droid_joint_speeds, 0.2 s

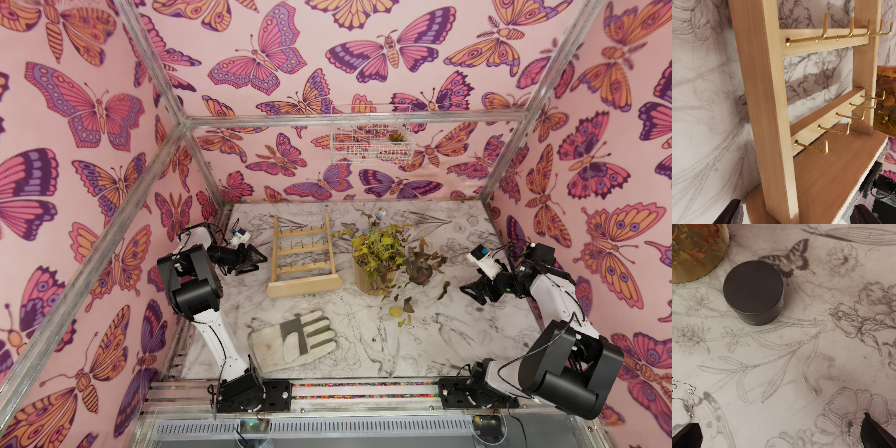R joints -27 76 50 -48 -36 -62, 277 -341 135, 48 41 -77, 64 -77 -1, 90. L joints 23 122 90 -73 48 24, 374 334 100, 15 -75 -64, 4 -64 76, 60. Camera -123 63 904, 64 1 -77, -1 -100 -2

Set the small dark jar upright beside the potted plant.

done
